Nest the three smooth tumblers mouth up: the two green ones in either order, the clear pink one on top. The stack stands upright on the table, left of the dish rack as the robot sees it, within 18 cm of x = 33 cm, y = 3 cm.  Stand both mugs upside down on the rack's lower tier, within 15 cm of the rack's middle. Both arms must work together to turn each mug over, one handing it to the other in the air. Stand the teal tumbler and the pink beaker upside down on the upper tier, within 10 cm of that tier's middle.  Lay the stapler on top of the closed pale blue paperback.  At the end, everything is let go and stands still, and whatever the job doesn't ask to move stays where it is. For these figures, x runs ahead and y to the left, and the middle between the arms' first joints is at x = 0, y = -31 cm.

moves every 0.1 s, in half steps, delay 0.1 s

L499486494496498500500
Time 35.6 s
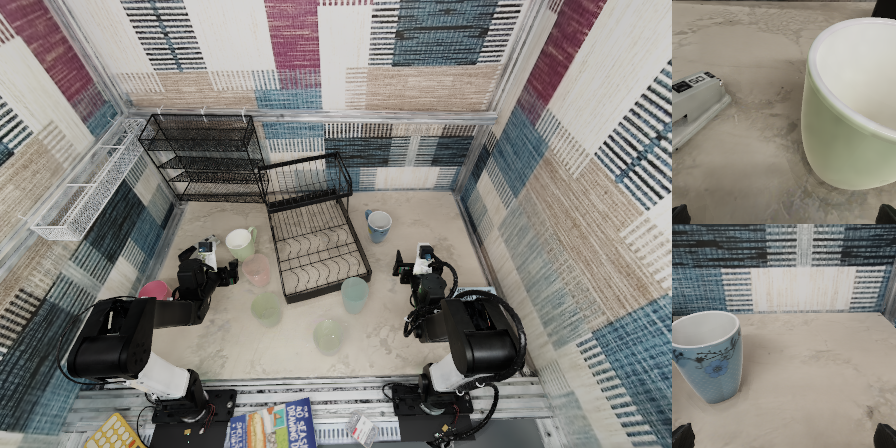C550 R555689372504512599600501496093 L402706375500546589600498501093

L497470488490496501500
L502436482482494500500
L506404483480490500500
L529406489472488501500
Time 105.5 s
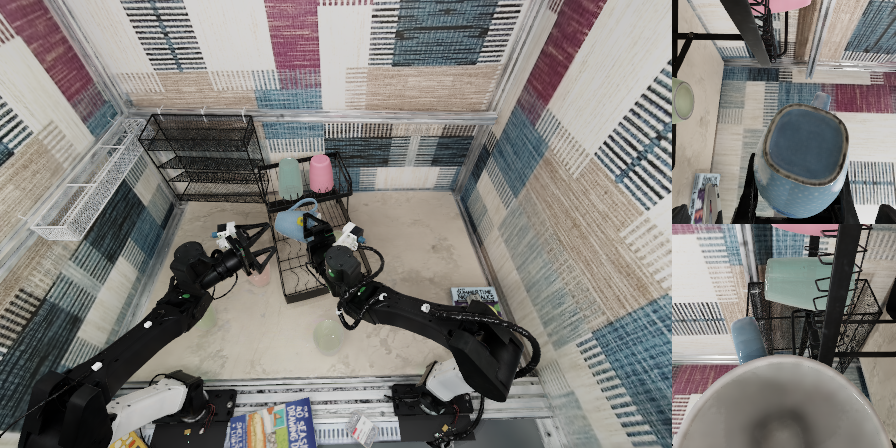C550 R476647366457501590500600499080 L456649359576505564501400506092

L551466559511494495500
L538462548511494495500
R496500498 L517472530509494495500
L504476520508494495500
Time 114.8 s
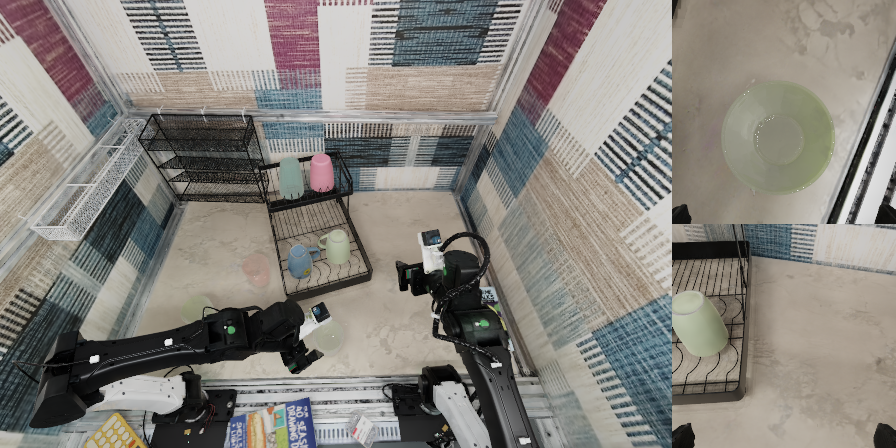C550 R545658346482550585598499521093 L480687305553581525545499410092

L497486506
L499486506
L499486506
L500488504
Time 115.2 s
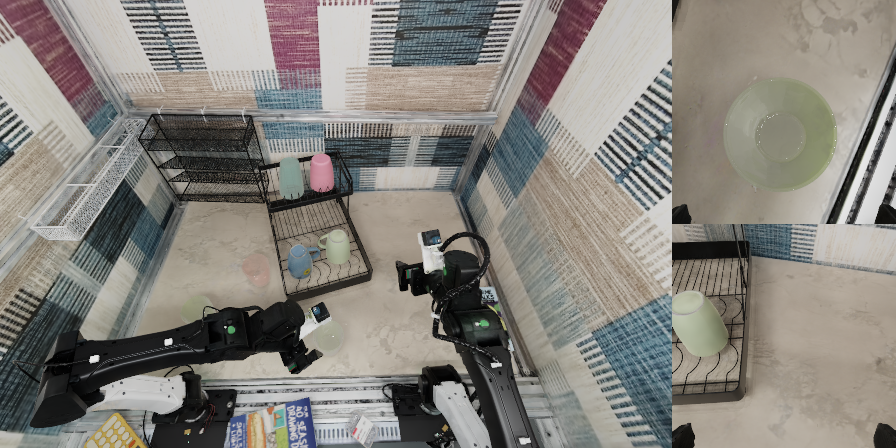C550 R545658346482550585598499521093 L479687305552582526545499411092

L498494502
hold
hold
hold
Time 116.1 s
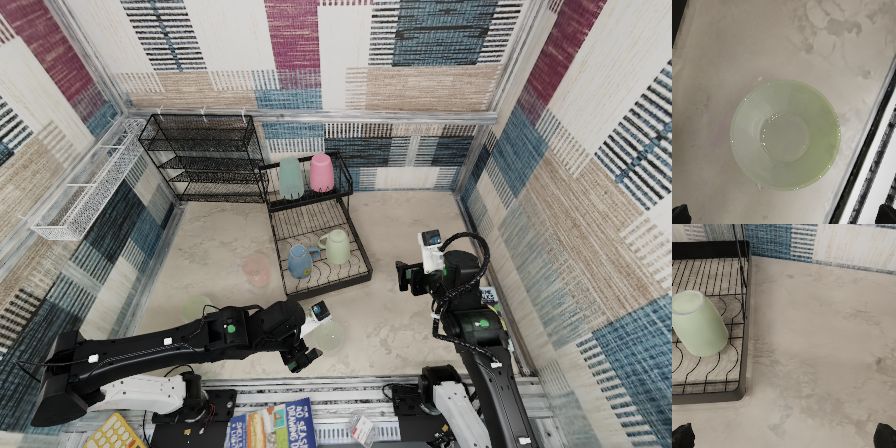C550 R545658346482550585598499521093 L480687306550582527546501411092

L547580523
L547582525
L549572525501500494500
L543550523503500490500
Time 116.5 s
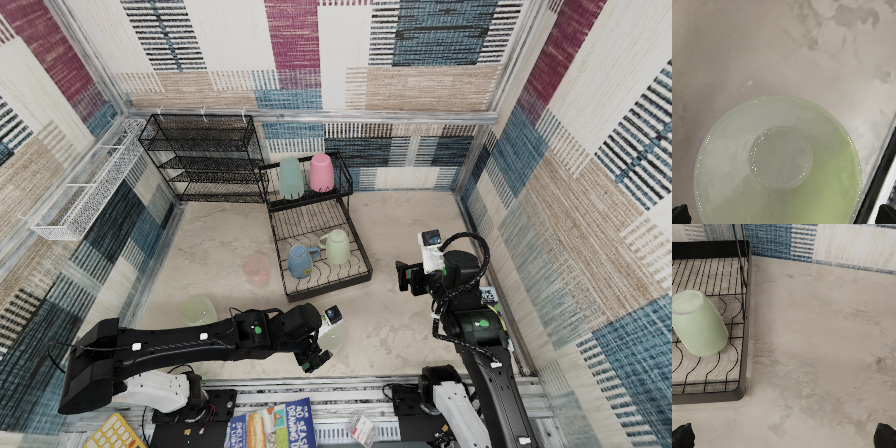C550 R545658346482550585598499521093 L486699308548584526546501411092

L535536522503500490500
L520520516503502492500
L509512509501502494500
L500508504
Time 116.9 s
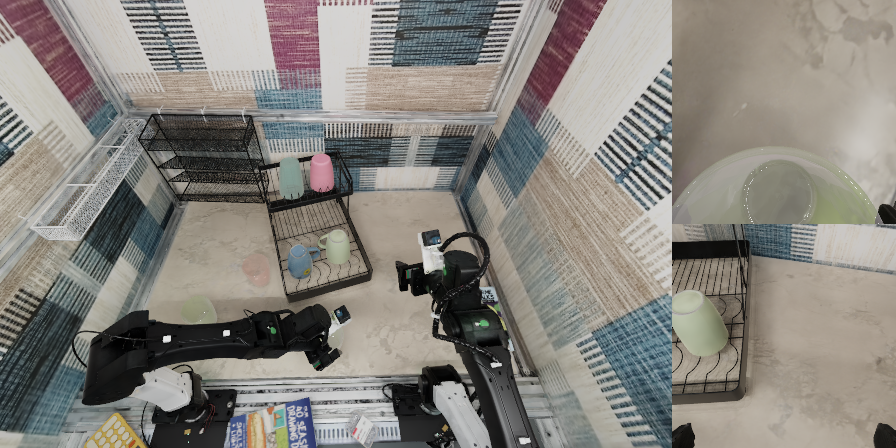C550 R545658346482550585598499521093 L491704310550582527547501412092

L498510502
L494512501500502500460
L494514501500502500460
L494512501498502500460
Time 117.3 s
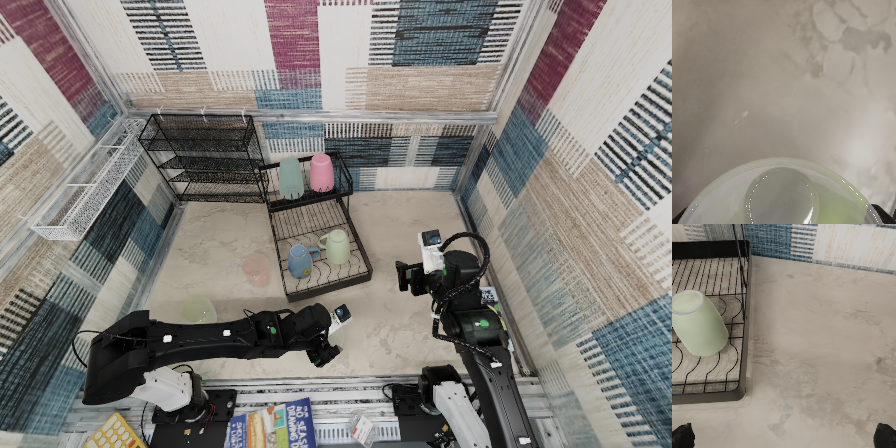C550 R545658346482550585598499521093 L492703311551581528547500412082

L492512499498502502460
L490514497498502504460
L487488495
L487464495499498506490
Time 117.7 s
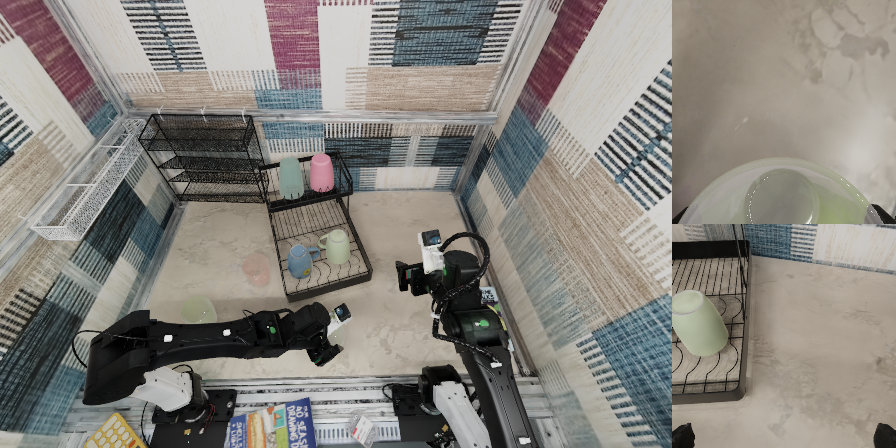C550 R545658346482550585598499521093 L492703311553580528546500411082

L464428502497484506490
L447390508498472502490
L412364522502456496490
L387352535503444492490
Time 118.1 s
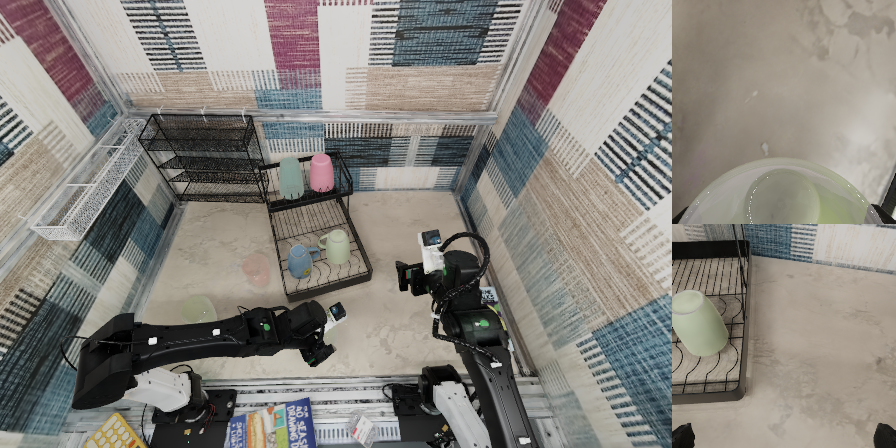C550 R545658346482550585598499521093 L486698310547584528550500414082

L356372540504436496490
L339394538502434500490
L328418531500434502490
L322428526500432502490
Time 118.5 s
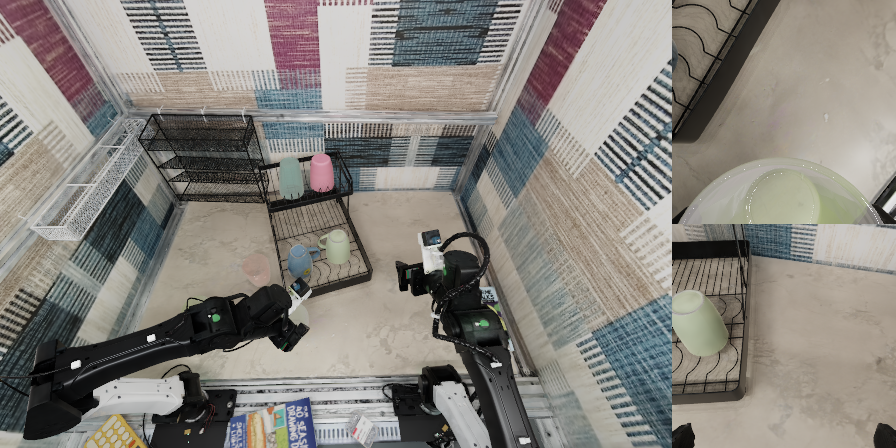C550 R545658346482550585598499521093 L466681316539582541572500431082

L319438520502432500490
L319444516504432500490
L318458510504434500490
L320470506502434502490
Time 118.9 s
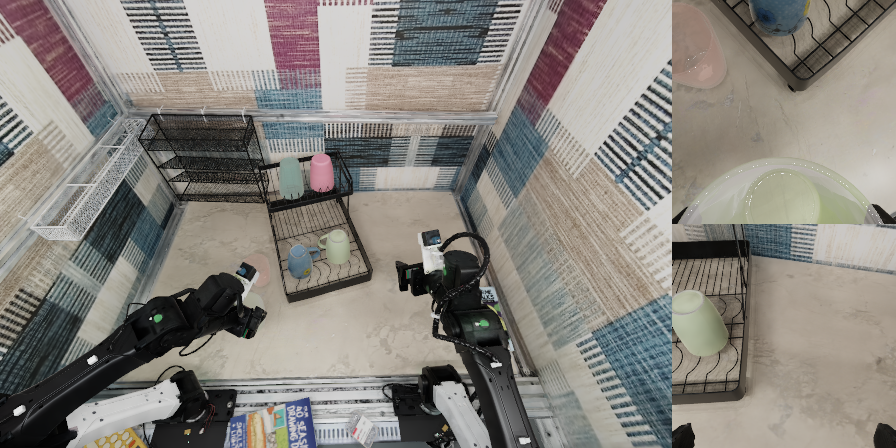C550 R545658346482550585598499521093 L434673321519582553594500466082

L335486496500440502490
L354498488500448502490
L383510481498460500490
L405512482500468500490
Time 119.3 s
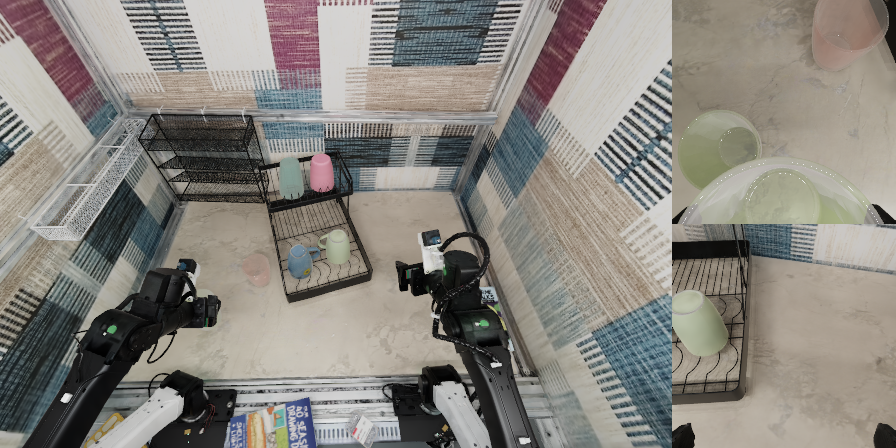C550 R545658346482550585598499521093 L409673322498583556600501502082

L440506487504484500490
L465500494506496499490
L490490501508506499490
L503482508510508501490
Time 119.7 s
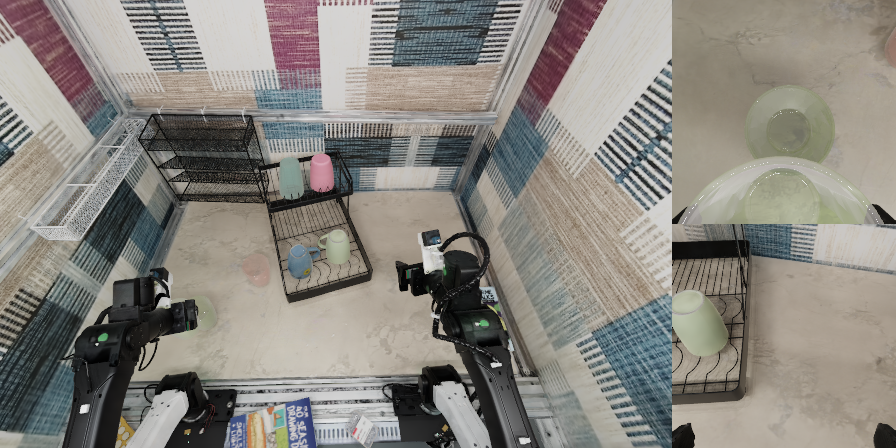C550 R545658346482550585598499521093 L397677319489585552598501518082

L507478509512508501490
L505478509512504501490
L503478510512504501490
L503476510512502501490
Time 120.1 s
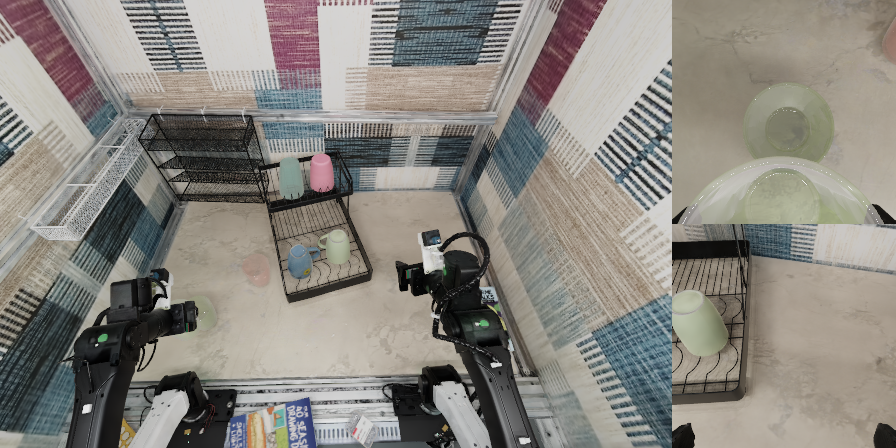C550 R545658346482550585598499521093 L397678319491585552599501516082

L501478510510502501490
L501482508508500501490
L499484506506500501490
L498484504
